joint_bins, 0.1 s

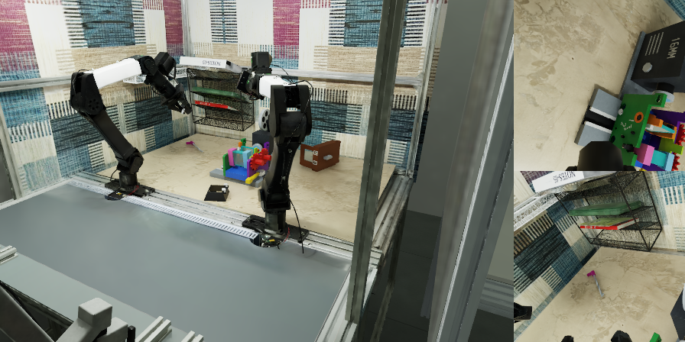R joints 42 64 66 -11 -3 24, 292 -44 372, 70 69 -18, 58 -69 -43, 28. L joints -10 59 72 -61 10 -43, 267 229 268, 60 -28 -75, 31 -78 54, 25. Camera -864 -705 576, 82 44 -37, 47 -88 0

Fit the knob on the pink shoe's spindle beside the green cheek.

128 128 128 128 128 128 75 122 128 132 130 129 120 29
